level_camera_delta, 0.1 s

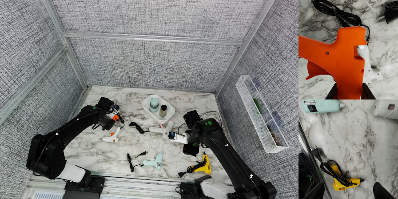R 213 701 278, -7 99 7, 28 -5 96, 65. L -235 756 437, 4 95 31, 84 14 -52, 31. Camera 879, 2 76 65, 100 -2 0

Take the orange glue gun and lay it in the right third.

R474488518501521507501 L516468477509512509469
